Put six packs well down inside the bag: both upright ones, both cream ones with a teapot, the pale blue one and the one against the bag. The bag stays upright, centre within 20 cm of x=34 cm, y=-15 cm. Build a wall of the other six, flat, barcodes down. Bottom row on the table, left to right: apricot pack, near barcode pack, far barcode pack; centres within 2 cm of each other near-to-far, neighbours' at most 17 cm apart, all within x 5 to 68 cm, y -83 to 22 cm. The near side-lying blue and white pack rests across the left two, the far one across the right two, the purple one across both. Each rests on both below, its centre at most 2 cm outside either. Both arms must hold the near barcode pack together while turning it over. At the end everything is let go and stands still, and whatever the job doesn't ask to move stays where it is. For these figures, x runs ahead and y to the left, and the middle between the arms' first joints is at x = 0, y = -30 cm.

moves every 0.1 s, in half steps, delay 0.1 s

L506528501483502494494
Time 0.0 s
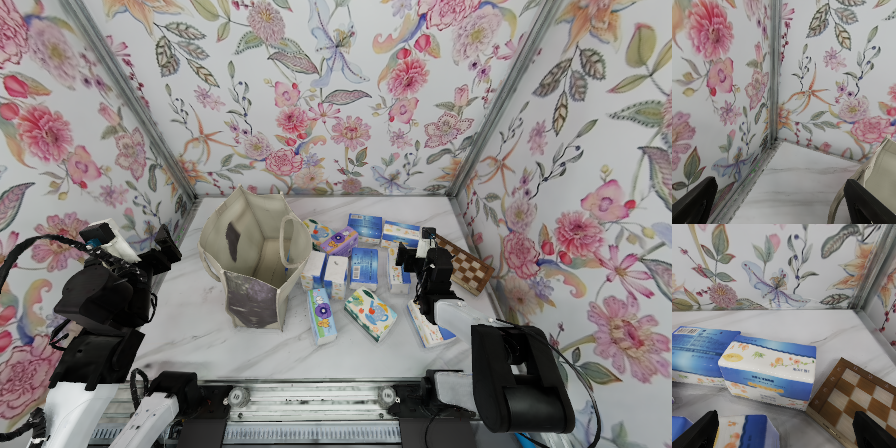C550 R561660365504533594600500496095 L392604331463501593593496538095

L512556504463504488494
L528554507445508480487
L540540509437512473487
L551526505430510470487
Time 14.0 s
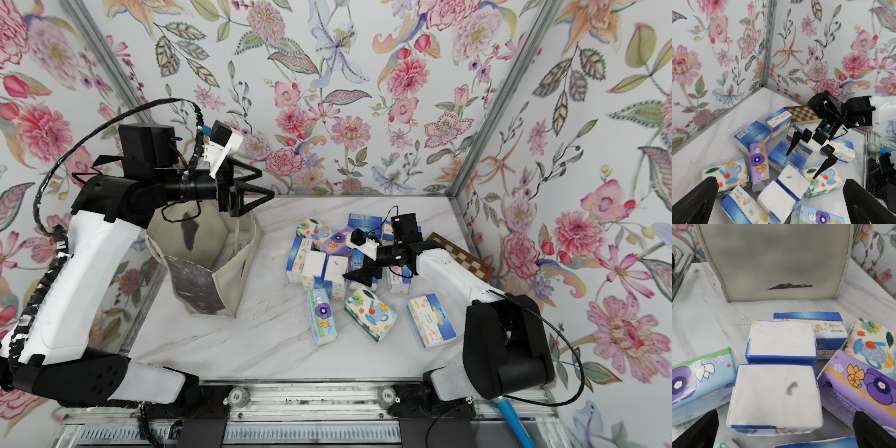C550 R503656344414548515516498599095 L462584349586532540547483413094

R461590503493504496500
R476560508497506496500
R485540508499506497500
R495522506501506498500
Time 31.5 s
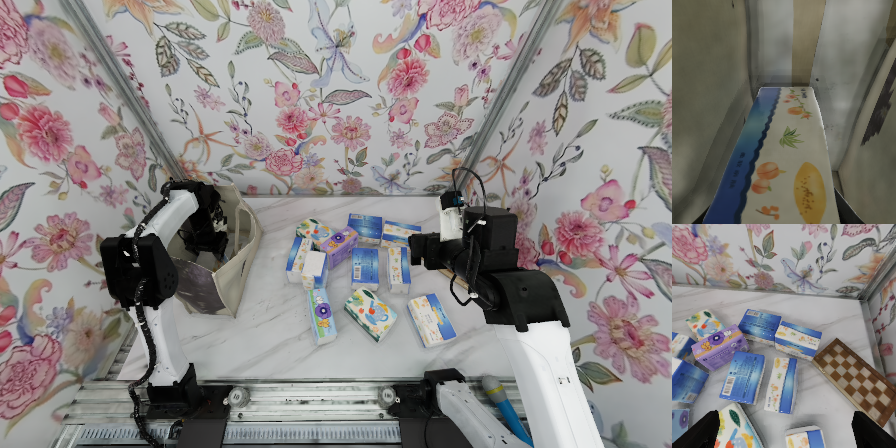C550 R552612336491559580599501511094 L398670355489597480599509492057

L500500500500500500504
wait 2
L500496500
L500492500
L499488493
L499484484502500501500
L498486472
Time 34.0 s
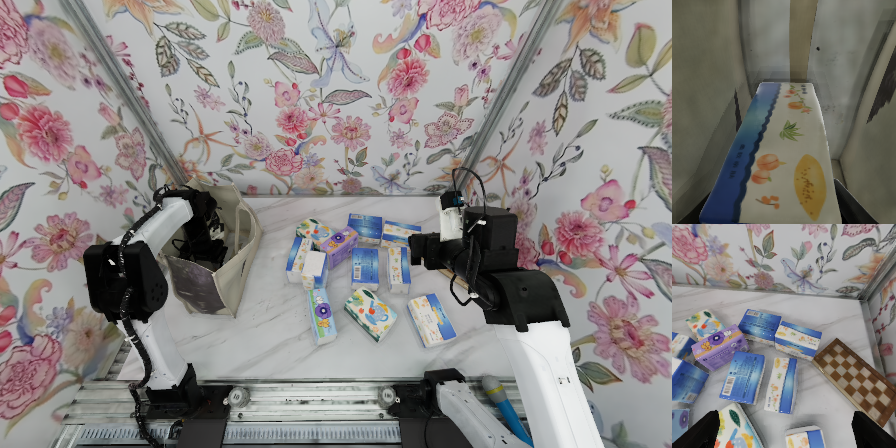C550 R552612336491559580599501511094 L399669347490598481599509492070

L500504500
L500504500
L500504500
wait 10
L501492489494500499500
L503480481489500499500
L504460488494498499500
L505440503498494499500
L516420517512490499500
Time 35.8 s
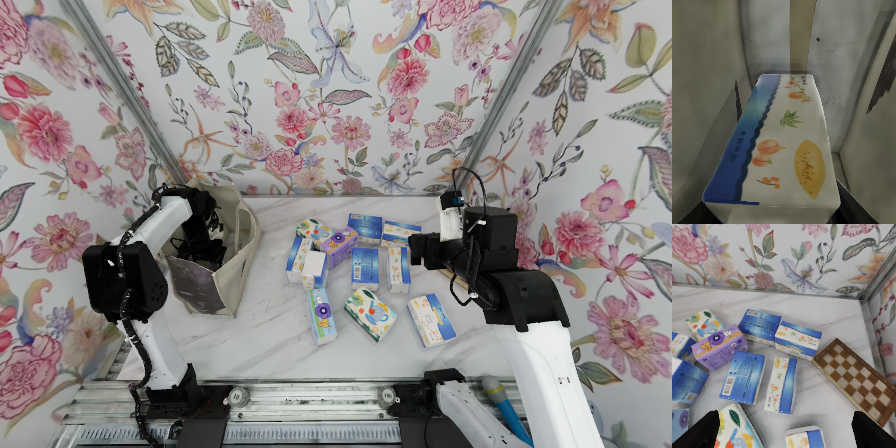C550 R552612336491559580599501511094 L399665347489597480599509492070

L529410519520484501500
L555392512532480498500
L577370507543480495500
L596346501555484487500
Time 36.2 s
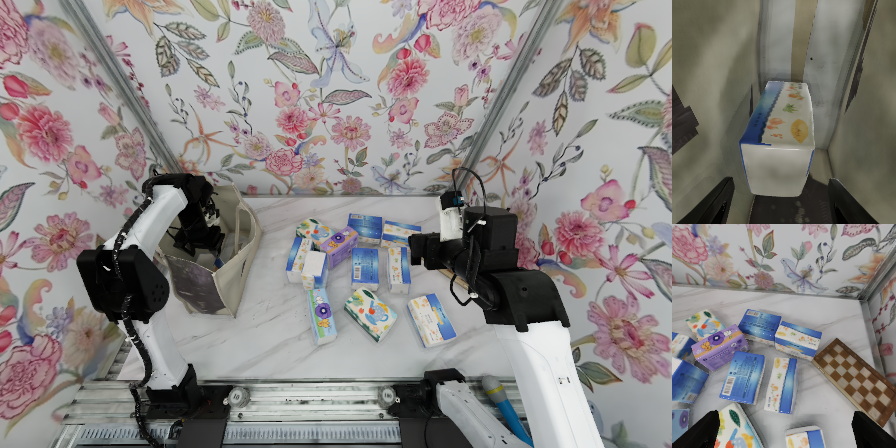C550 R552612336491559580599501511094 L404653351489599491599511499070

L599332498562486484500
L603338491560494478500
L606350493556500477500
L618370492550514476500
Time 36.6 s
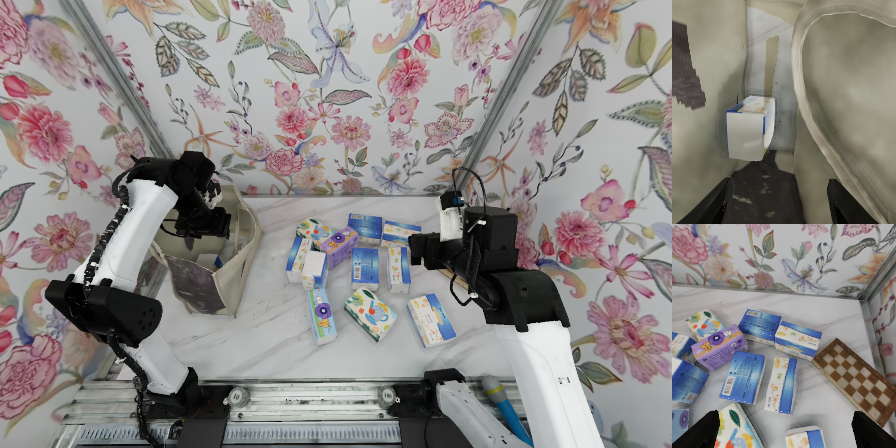C550 R552612336491559580599501511094 L419629351495598522600505501070

L629380493547524477500
L644402489542534478516
L654416487537538480516
L659446485527538482508
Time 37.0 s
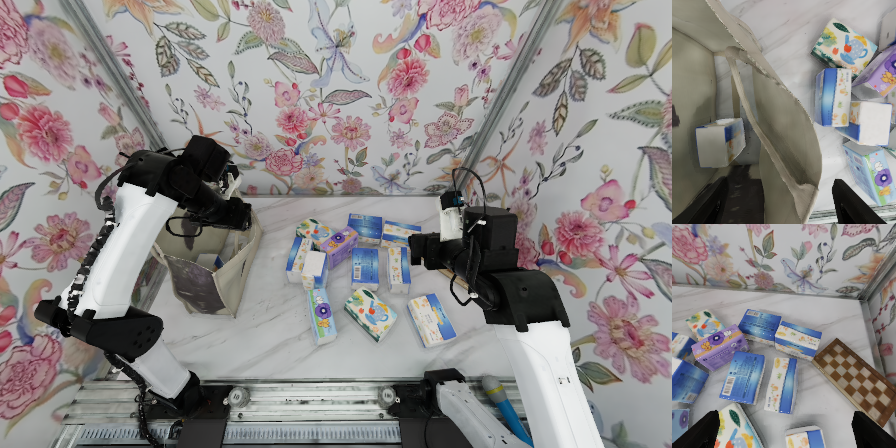C550 R552612336491559580599501511094 L441616348508592538598499482085

L663468487520534483500
L655522494503522490500
L649566501489512495500
L622602507479496501500
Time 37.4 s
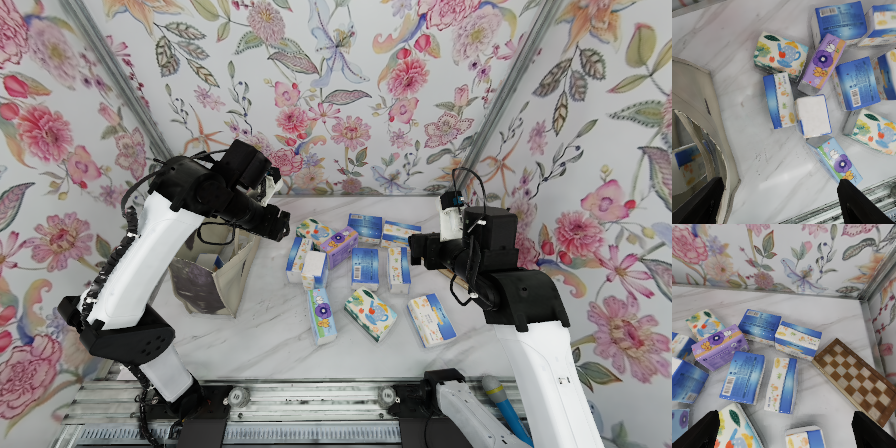C550 R552612336491559580599501511094 L466618343518591536593496463085

L598618509475484505500
L571630506472474511500
L558636504471472514500
L541610503479476512500
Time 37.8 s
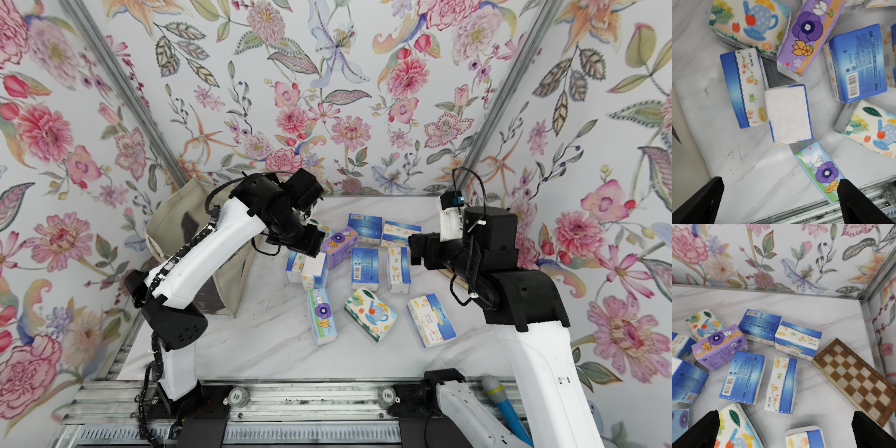C550 R552612336491559580599501511094 L478639342508598520595499470085

L532578503487480507500
L521534504497486501500
L515506505502492496500
L513500504504494497500
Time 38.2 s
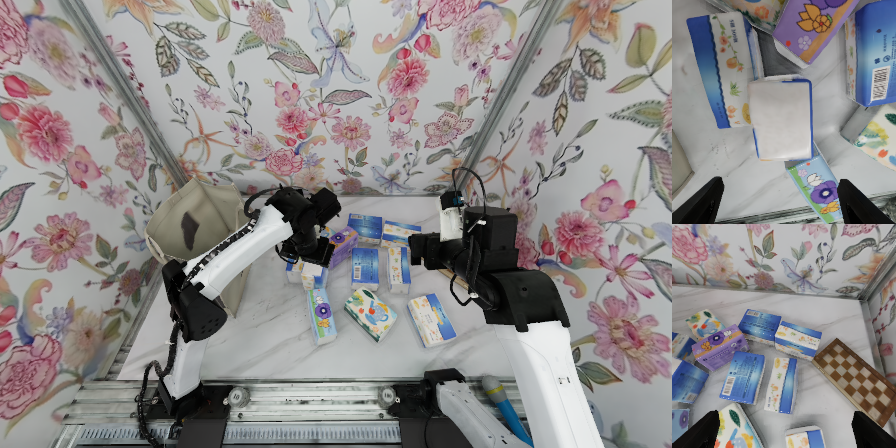C550 R552612336491559580599501511094 L480649342502599513597501476085

L512500504504496497500
L511500505504496497500
L512500504
L510500503
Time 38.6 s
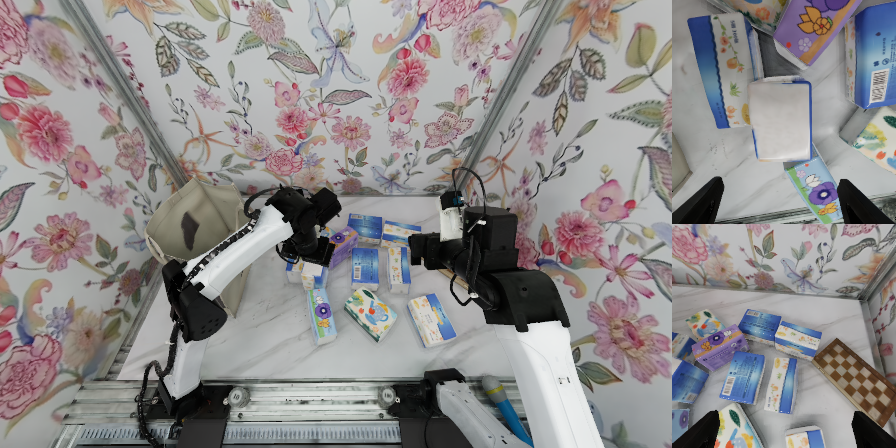C550 R552612336491559580599501511094 L481649342502599514597501477085

L508500502
L505500503
L503500504
hold
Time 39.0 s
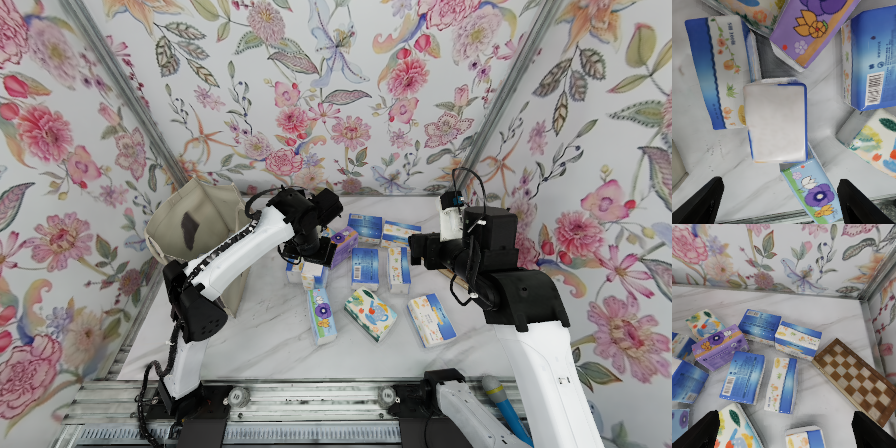C550 R552612336491559580599501511094 L482650342502599515597501478085

L501496503
L499496502
L499496502
hold
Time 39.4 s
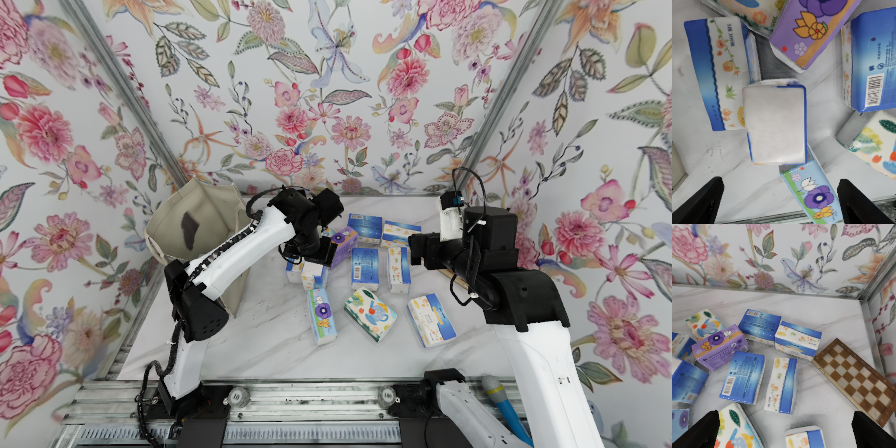C550 R552612336491559580599501511094 L482649343503599515597501478085

hold
L513506511505494494500
L524514523510488489500
L521548520508488493500
L511578510504490497500
L500588500497494501500
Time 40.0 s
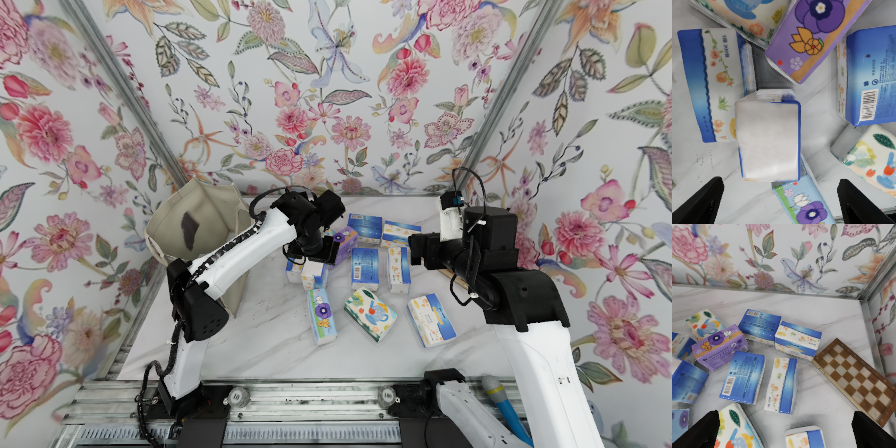C550 R552612336491559580599501511094 L484657345503599516598500482085

L498568499500498500500
L503532504504498496500
L501516503504498496500
L500500500504500496500
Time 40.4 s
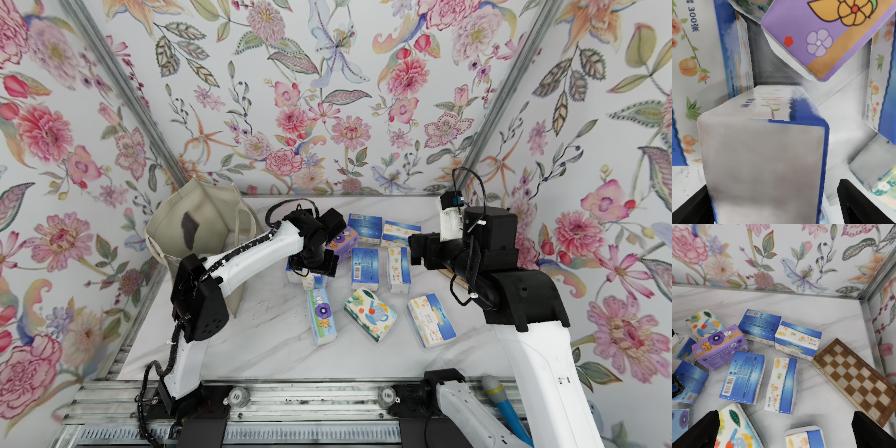C550 R552612336491559580599501511094 L483669344500599514599502483085

L498492499
L497488496
L496486496
L494488495502500496494
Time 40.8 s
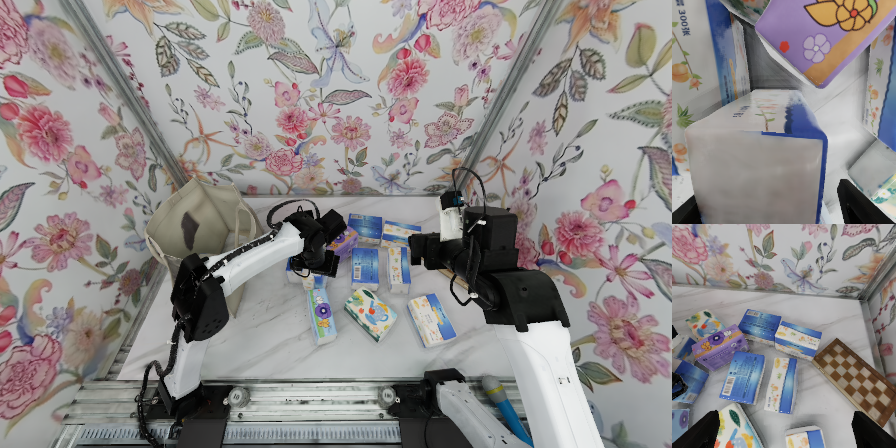C550 R552612336491559580599501511094 L484669345501599515599501483085

L494488495501500498494
L494486495501500498487
L497484496502500496487
L497488496501500498487
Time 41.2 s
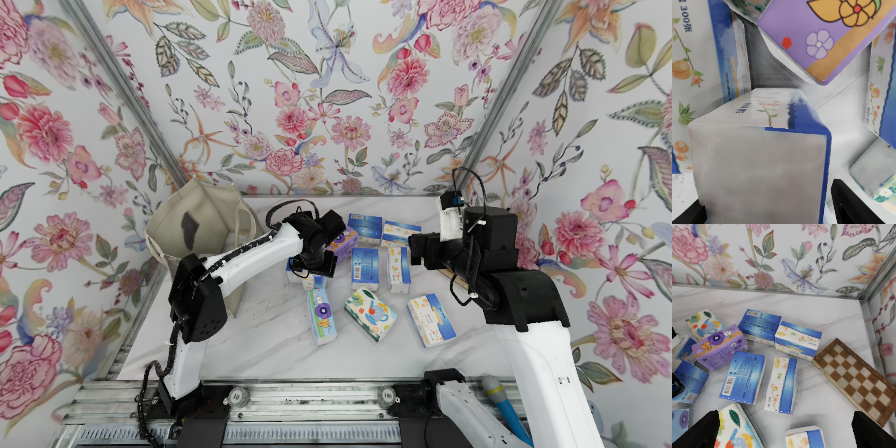C550 R552612336491559580599501511094 L483668344502599515599501483070

L499496497500500500487
L501504498500500500487
L498506499499500502487
L498506499499500502487
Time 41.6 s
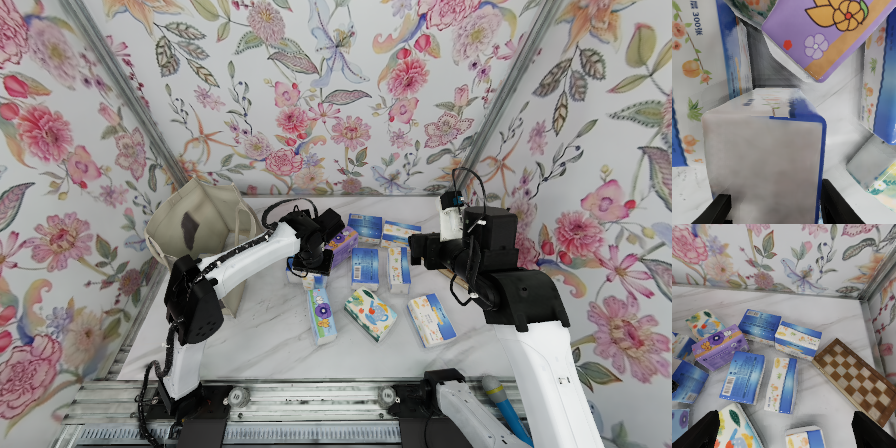C550 R552612336491559580599501511094 L483667344503599516599500483055

L500506500499500502487
L498506499499500502487
L498504499499500502494
L500504500499500502494
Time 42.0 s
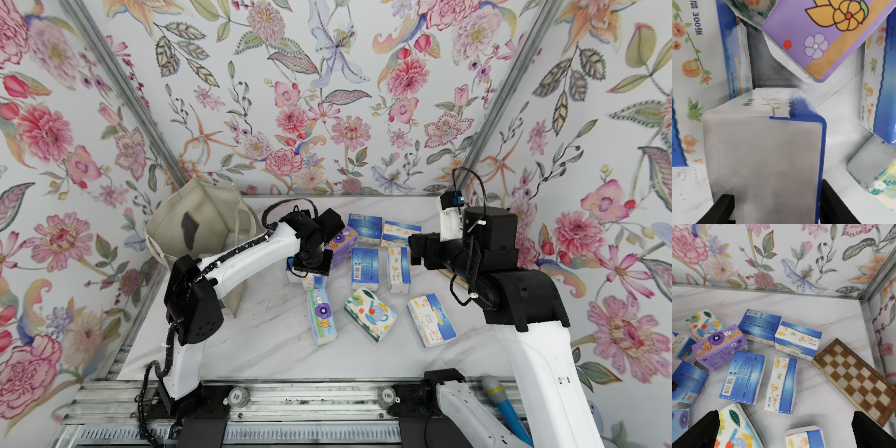C550 R552612336491559580599501511094 L483667344503599516599500483054

L500504500499500502494
L500504500499500502504
L500504500
L500504500
L500504500
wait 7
L496494494497498501500
L493486487496498504500
L495460482
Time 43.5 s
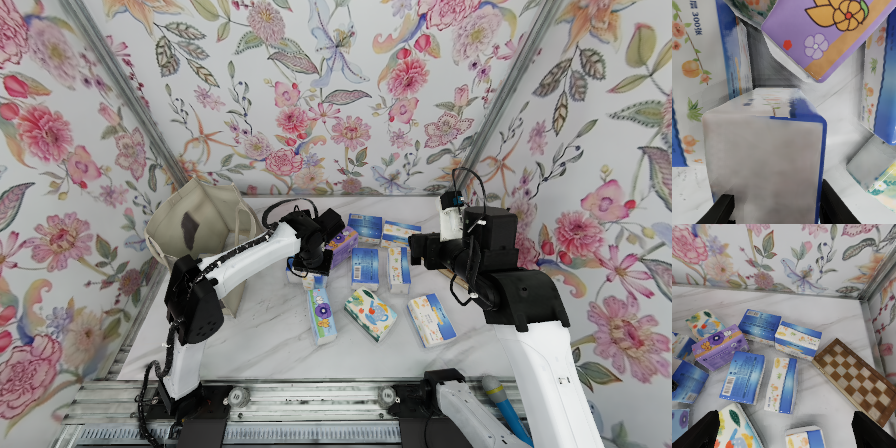C550 R552612336491559580599501511094 L483667344502599516599501484054

L499436479497500501500
L510406485504502493500
L516390490507502486500
L506374496511498479500
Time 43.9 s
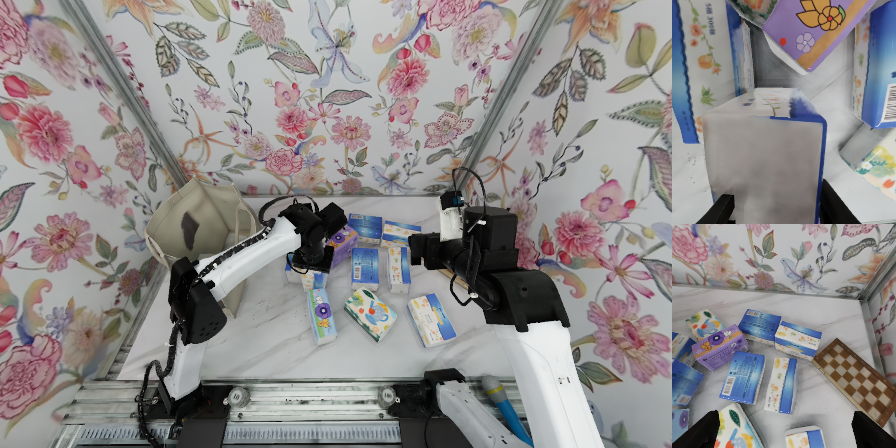C550 R552612336491559580599501511094 L485656343503599517598500483054

L495366497512496470500
L470352498514494462500
L453328499520492454500
L435298505530490448500
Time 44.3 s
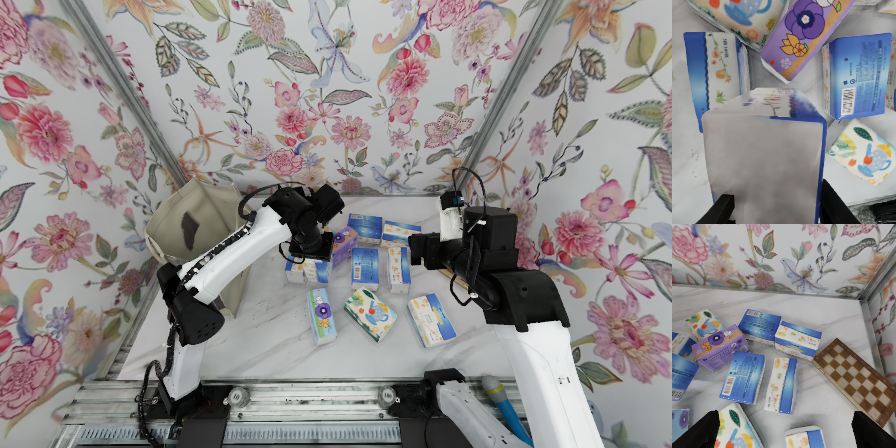C550 R552612336491559580599501511094 L483641344513597522598490485054

L430286505538492445500
L424294500545494451500
L419312497546496458500
L406330496549496469500
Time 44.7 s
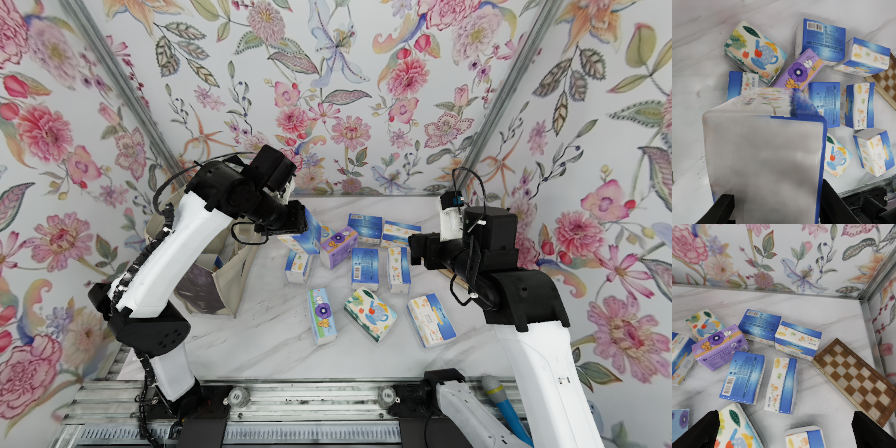C550 R552612336491559580599501511094 L470612346530586541595471490054

L396338497553494475500
L375358491552490490500
L360372489553486502500
L346412486541480521500
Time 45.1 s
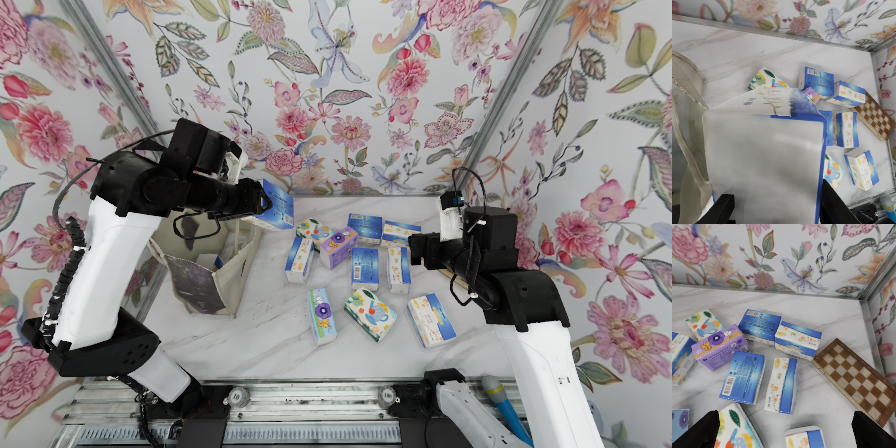C550 R552612336491559580599501511094 L450595346530575560594468494054

L335448485528474534500
L339488482511472546500
L345512483498472553500
L373542486485482548500
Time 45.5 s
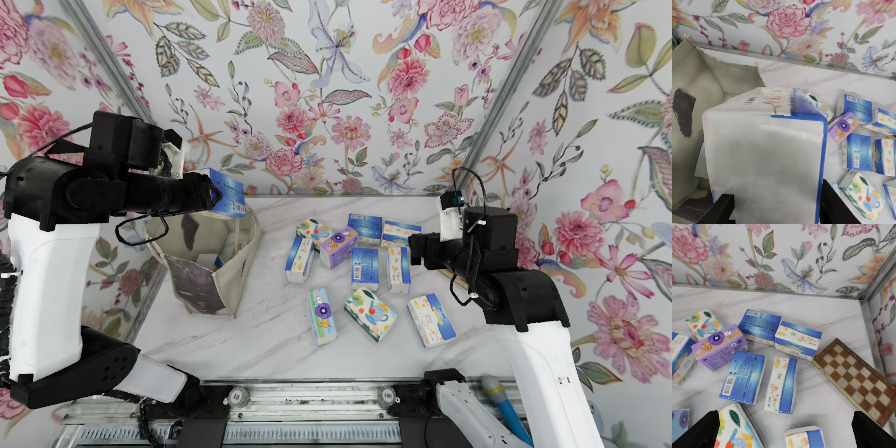C550 R552612336491559580599501511094 L424592345504575566599487509054

L392560489475490541500
L437590496463504524500
L477608506457516510500
L513620511453522496500
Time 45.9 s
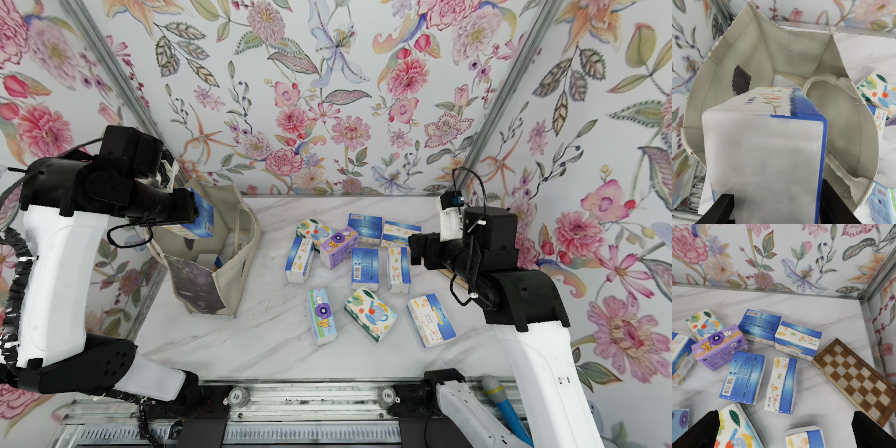C550 R552612336491559580599501511094 L411607343487587548599507514055

L531628513451524487500
L537608507461520480500
L536584500470518480500
L531564500479514480500
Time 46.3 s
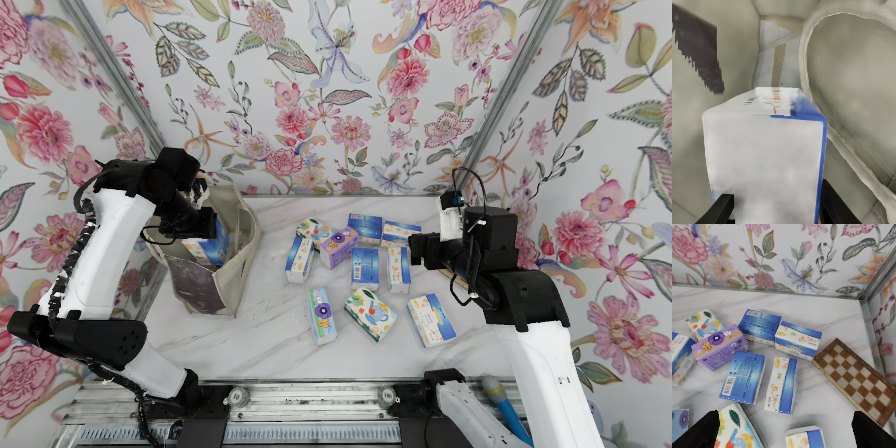C550 R552612336491559580599501511094 L415628344493598521600506504055

L526558502484510483500
L521562502484508488500
L516566504487508491500
L510568507489510495500
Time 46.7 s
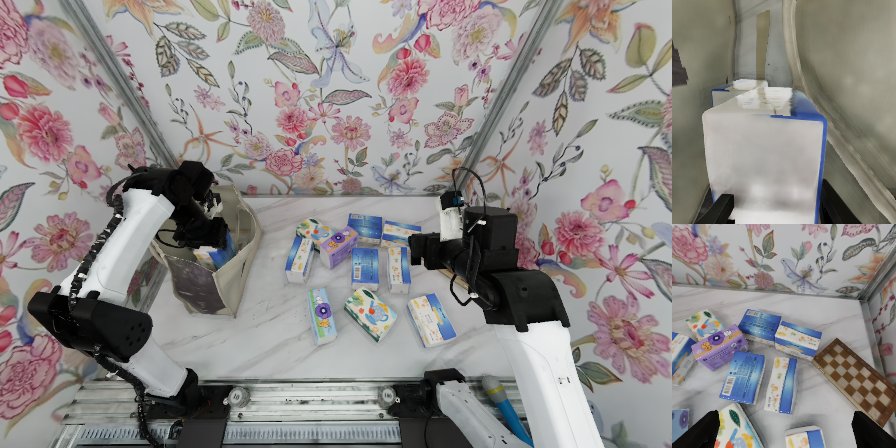C550 R552612336491559580599501511094 L417639344496600509600504500055

L507570508489510495500
L499570511492510494500
L495570511494510495500
L487564507496508494500
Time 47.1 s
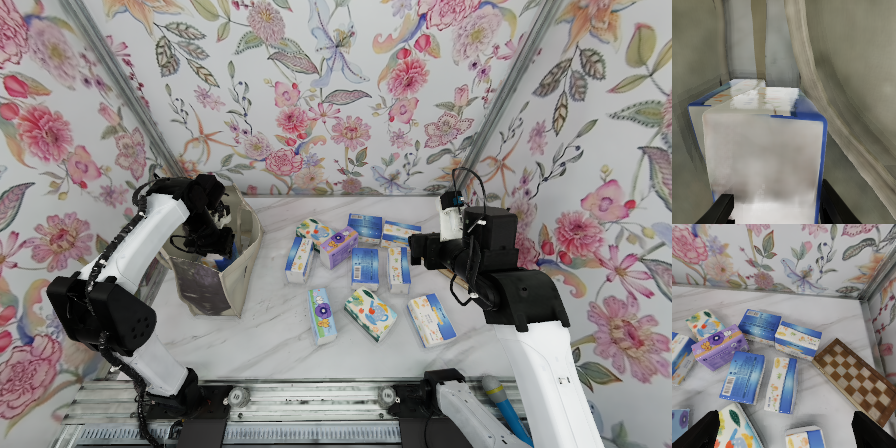C550 R552612336491559580599501511094 L416651344495600500600505496055

L485558504496506494500
L487540504501504494500
L492526503501504494500
L496510504503502495500
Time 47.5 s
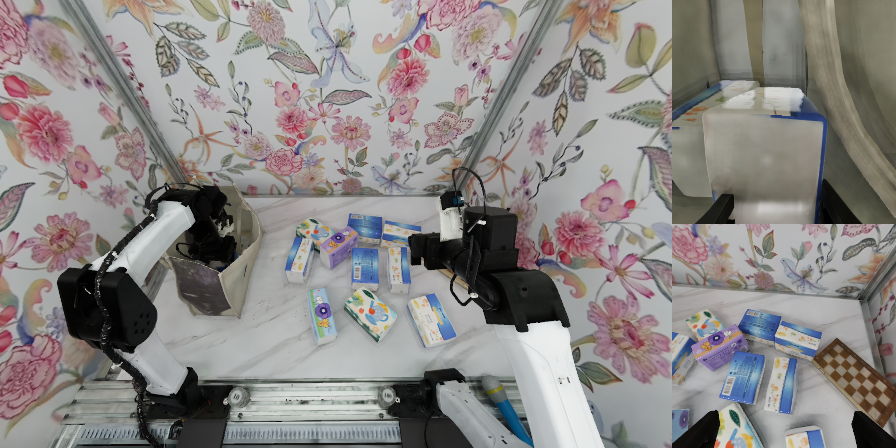C550 R552612336491559580599501511094 L414659344496600497600504495055

L496504503504502496500
hold
hold
L498498499502502496516
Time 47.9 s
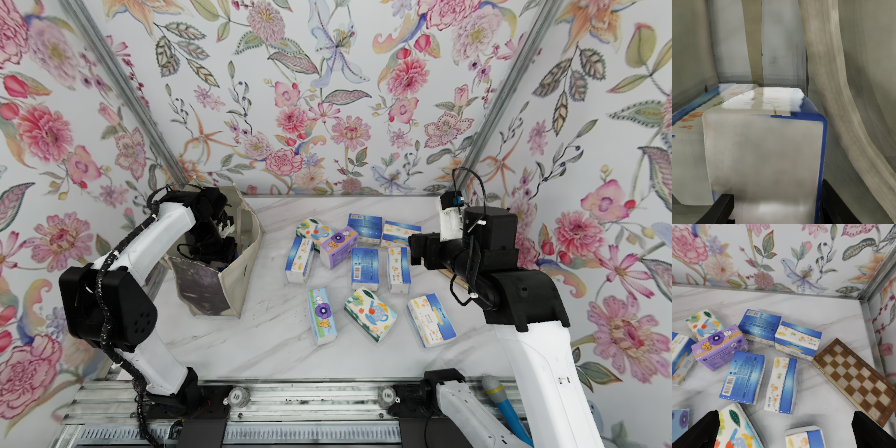C550 R552612336491559580599501511094 L414660345496600498600504494055

L498498499502502496516
L499498497502500496511
L501496498
L504496497
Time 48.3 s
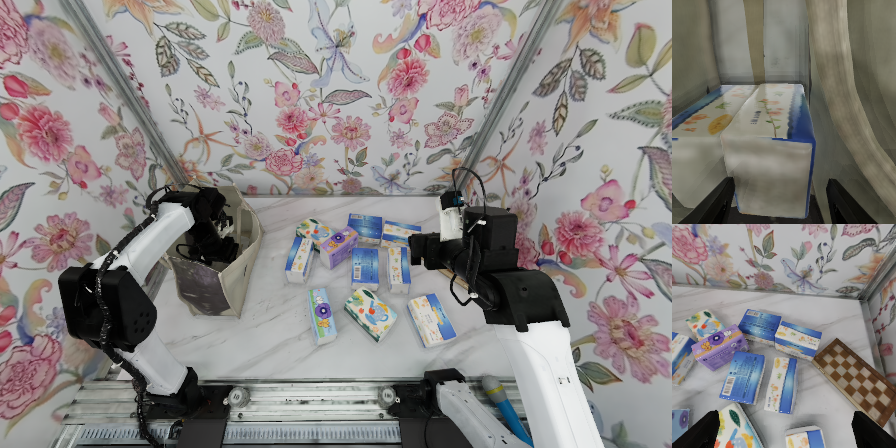C550 R552612336491559580599501511094 L413660345496600497600504494069

L503494499
L503494499
L503494499
L501494498
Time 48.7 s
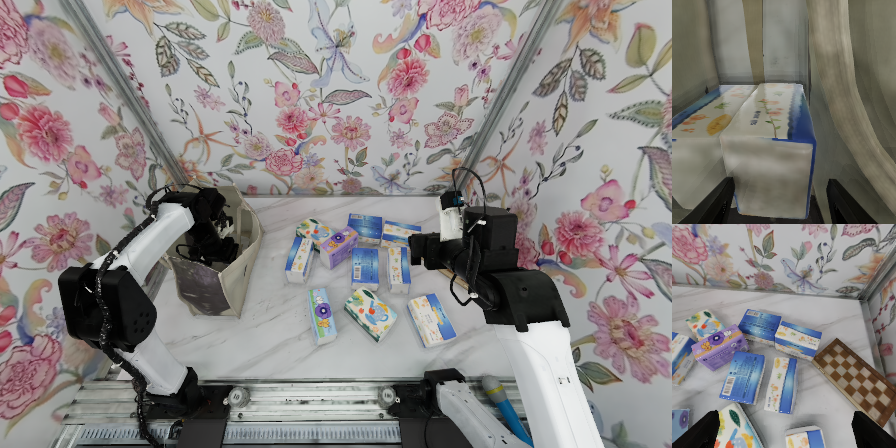C550 R552612336491559580599501511094 L413660345497600498600503494069

L501496498
hold
hold
hold
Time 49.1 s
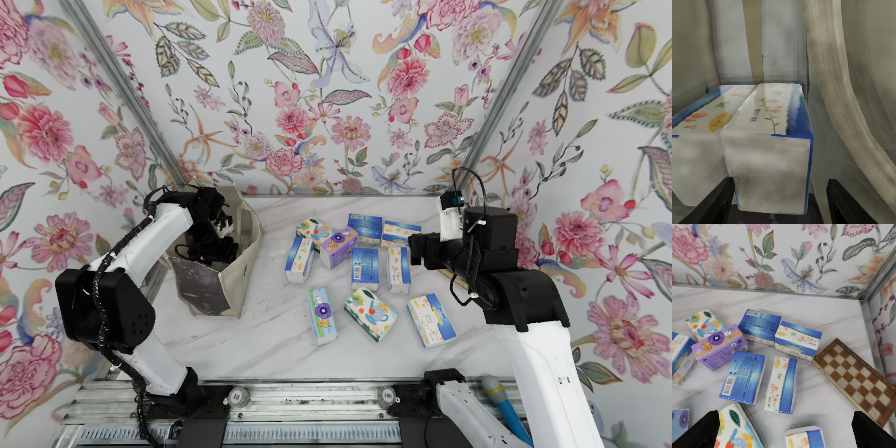C550 R552612336491559580599501511094 L414659344497600499600503494069

hold
L498490486493500501500
L498478472487498500500
L501440489496494503500
L504402515510488503500
L521368535535486502500
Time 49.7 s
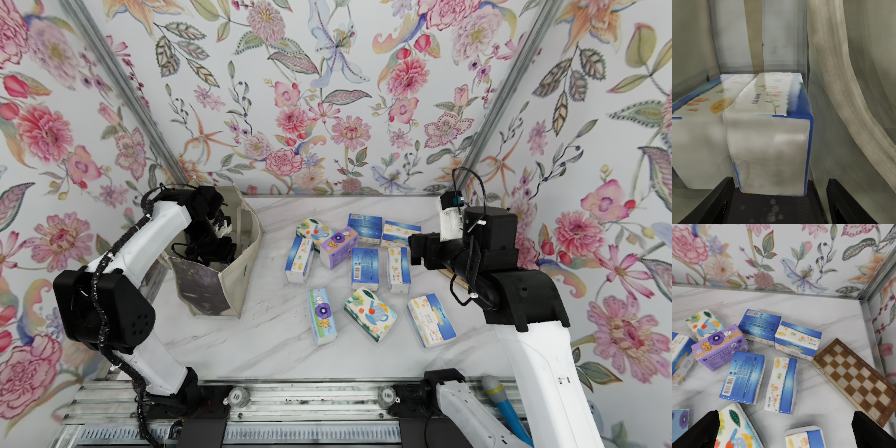C550 R552612336491559580599501511094 L414652344497600499600503495069

L539360535547484501500
L561360521555490498500
L575350520562498497500
L589356518564512496500
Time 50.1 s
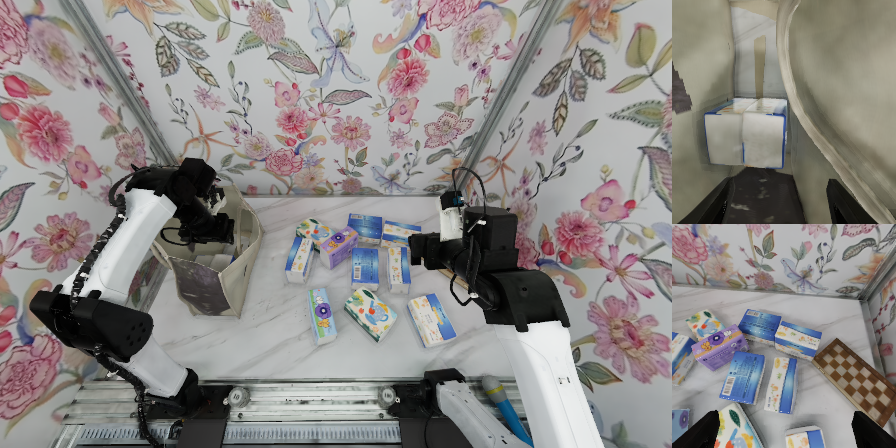C550 R552612336491559580599501511094 L422630348500597526600501498069

L599366525565522499500
L619398526558534504516
L633422528552542508516
L647454524543546512509
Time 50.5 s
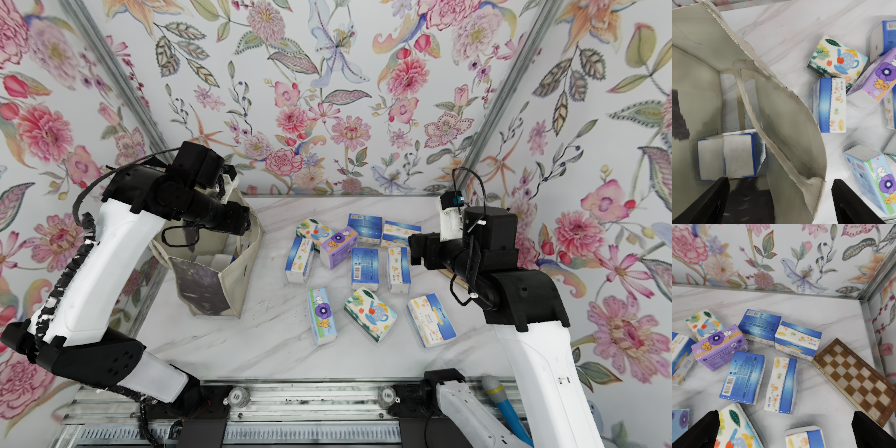C550 R552612336491559580599501511094 L441613347508586550598503479084

L653474520539548515500
L655514517528540516500
L652556518516532517500
L633610519501516516500
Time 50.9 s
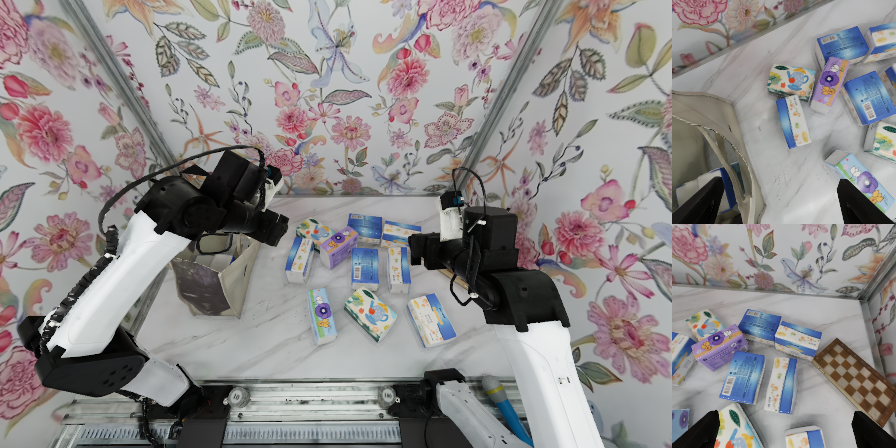C550 R552612336491559580599501511094 L465613344518580557588513454085

L616640518490504515500
L581656518482486509500
L556660517478472500500
L513644522475454492500
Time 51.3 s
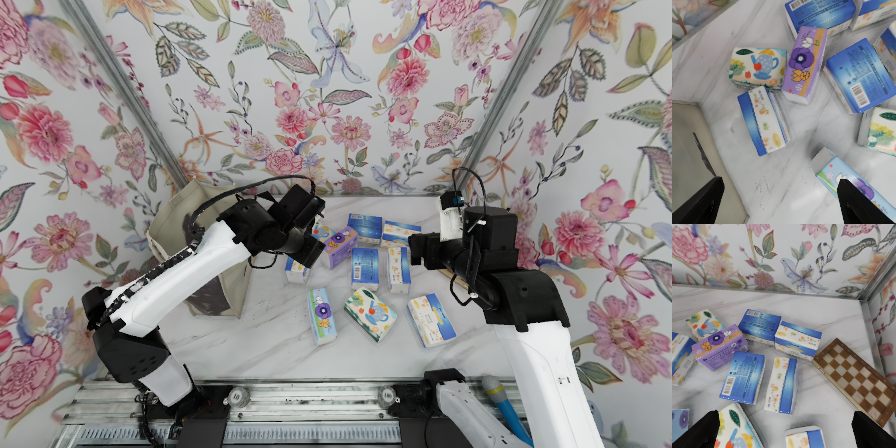C550 R552612336491559580599501511094 L478638343510588546586516451085

L488626530475444483500
L467596539479442479500
L452580547482442478500
L467568539488456483500
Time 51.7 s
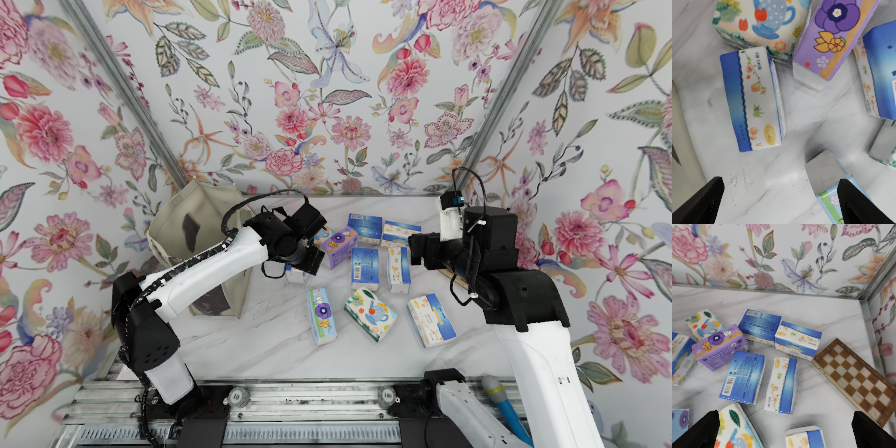C550 R552612336491559580599501511094 L471654346504594535596506474085

L484564528490470488500
L503548517495484493500
L513534513497492496500
L514524512
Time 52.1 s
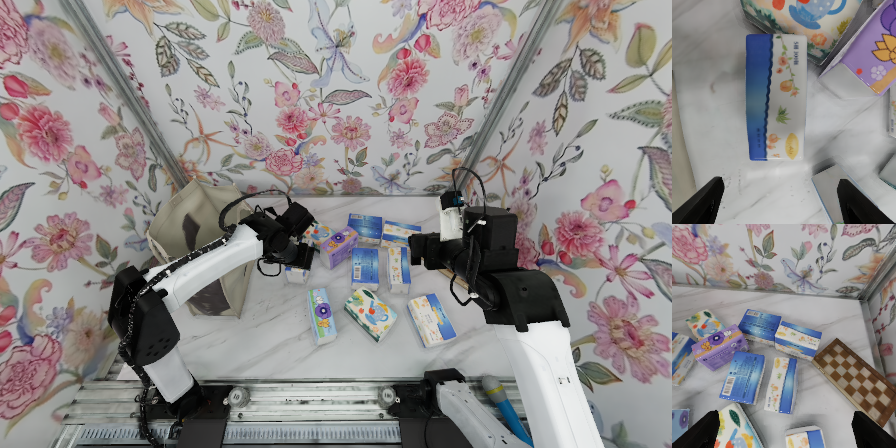C550 R552612336491559580599501511094 L467660348504595532599501485085

L513520511
L511520510
L509520509
L507518508
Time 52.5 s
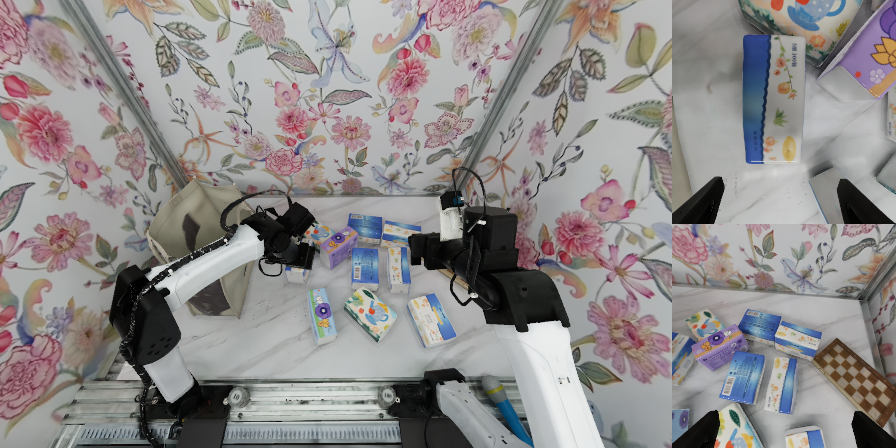C550 R552612336491559580599501511094 L468661349504595531599500487085

L506508505
L503500504
L501496503
hold
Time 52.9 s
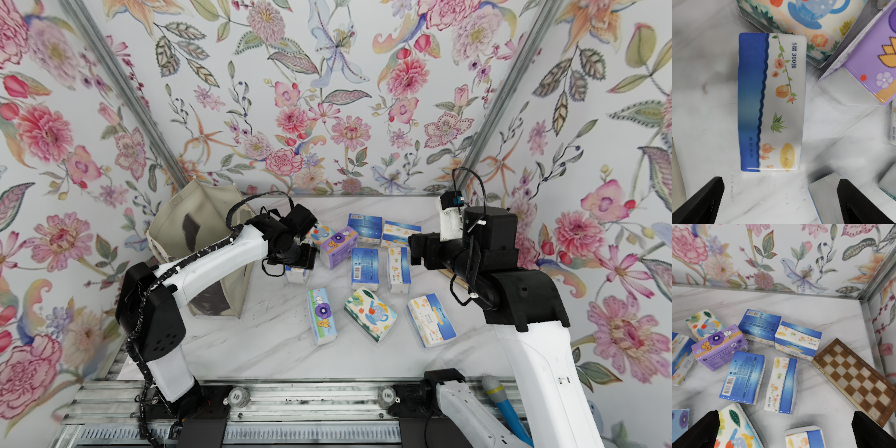C550 R552612336491559580599501511094 L468663350504595531599500487085

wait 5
L505504516506502496500
L512512530513504493500
L506550532510504494500
L499590524503504499500
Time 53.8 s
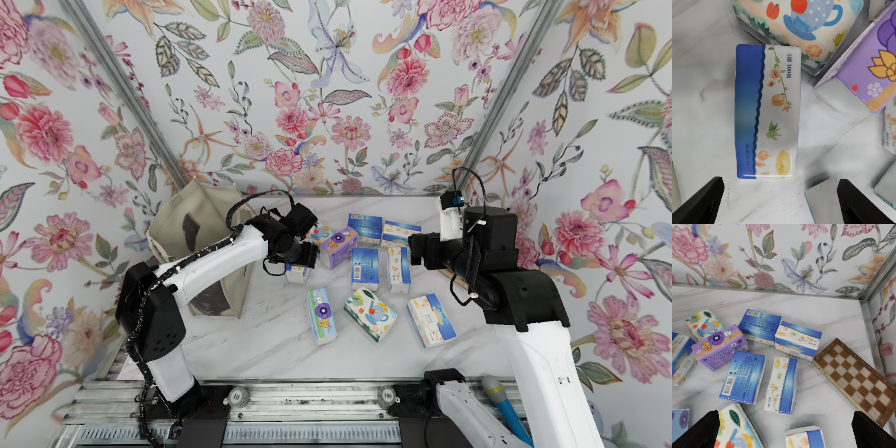C550 R552612336491559580599501511094 L470663352507593536599498487085

L490606515496504503500
L489602513496504504500
L493568510
L498540508500504500500
